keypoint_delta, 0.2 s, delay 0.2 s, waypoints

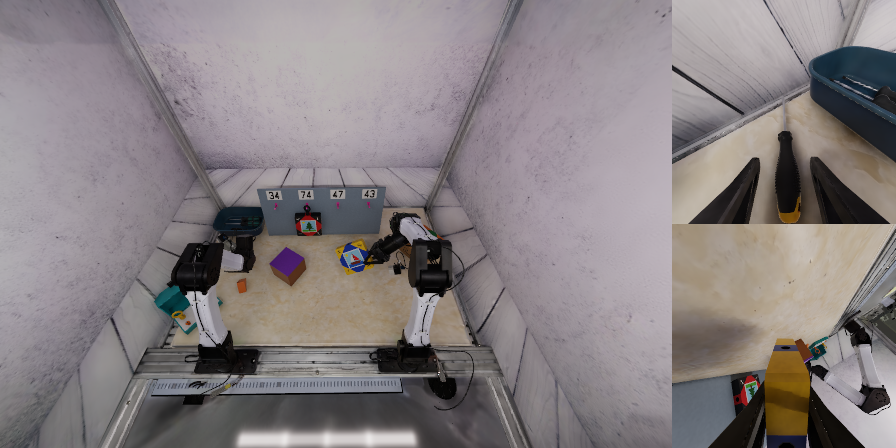R 124 767 478, -72 68 -15, -28 -49 -82, 30. L -503 850 575, -76 42 49, 56 4 83, 50. Camera 893, 0 75 66, 100 0 0

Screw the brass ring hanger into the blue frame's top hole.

R499500499493486477510515526 L481428455529541491543567494
